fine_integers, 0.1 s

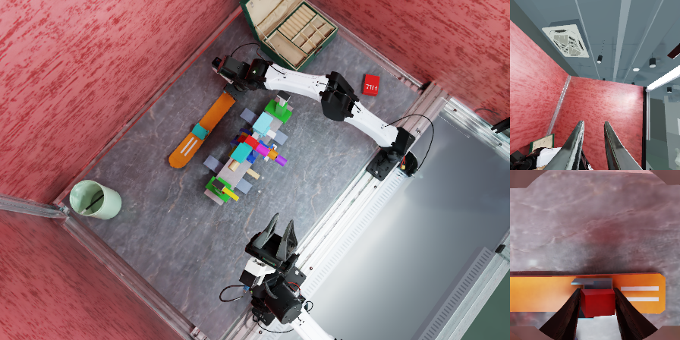R 568 -133 28, 41 2 -91, 7 -100 1, 42. L 141 175 535, 29 -68 67, -96 -18 23, 25. Camera 149 255 1323, 13 -16 -98, -77 -64 0
56761,-13330,2764,-30678,-1090,-6613,4179,14093,17501,53507,8496,-3866,15521,2487

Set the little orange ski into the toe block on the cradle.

56658,-13332,2971,-30669,-1063,-6622,0,14097,17502,53505,8495,-3866,15521,2584
